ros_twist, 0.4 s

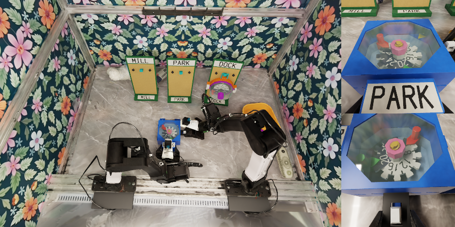R 264 -29 34, 1 74 -67, 100 -3 -1, 31. L 182 62 34, 93 -2 -37, -3 -100 -2, 66. Camera -187 37 990, 51 2 -86, 3 -100 0

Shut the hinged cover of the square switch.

right_twist: {linear: {x: 0.000, y: 0.000, z: -0.018}, angular: {x: 0.00, y: 0.00, z: 0.00}}
right_gripper: {position: 0.027}
left_twist: {linear: {x: 0.001, y: 0.001, z: 0.000}, angular: {x: 0.01, y: 0.00, z: 0.00}}
left_gripper: {position: 0.025}
